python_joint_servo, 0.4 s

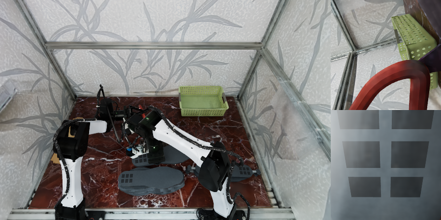R joints 53 113 110 -89 1 -47, 220 -20 165, -2 -5 -100, 99 15 -2, 65. L joints -8 129 77 38 71 117, 478 71 142, 15 -99 -6, 24 10 -97, 57. Camera -124 -59 888, 64 0 -76, 0 -100 0
right.servo_j([0.930, 1.975, 1.918, -1.559, 0.009, -0.818])
right.gripper.move(0.065)
left.servo_j([-0.142, 2.249, 1.348, 0.661, 1.247, 2.050])
left.gripper.move(0.057)

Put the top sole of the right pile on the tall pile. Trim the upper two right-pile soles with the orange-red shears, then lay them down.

right.servo_j([1.119, 2.022, 2.005, -1.600, 0.031, -0.498])
right.gripper.move(0.024)
left.servo_j([-0.145, 2.261, 1.354, 0.659, 1.254, 2.045])
left.gripper.move(0.016)
